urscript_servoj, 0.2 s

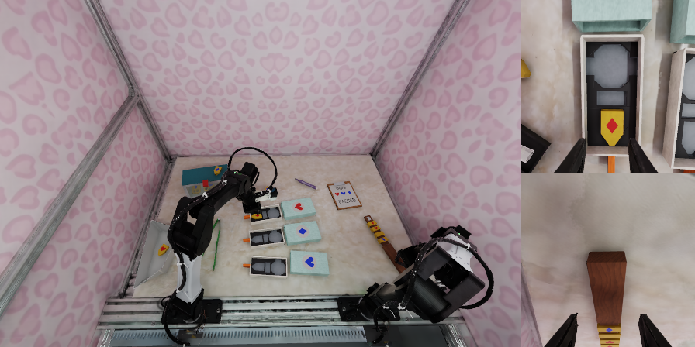R joints -56 78 47 -55 -11 109, 153 -473 59, 20 5 -98, -26 97 0, 52. L joints -25 115 89 -51 16 54, 370 79 72, 7 -34 -94, -99 -17 -1, 38. Camera -112 66 893, 64 0 -77, -1 -100 0
servoj([-0.9826, 1.3576, 0.8169, -0.9537, -0.2002, 1.9030]) # right
rq_move(111) # right
servoj([-0.4410, 1.9995, 1.5475, -0.8852, 0.2831, 0.9362]) # left
rq_move(151) # left

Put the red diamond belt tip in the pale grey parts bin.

rq_move(113) # right
servoj([-0.4330, 1.9999, 1.5160, -0.8807, 0.2854, 0.9470]) # left
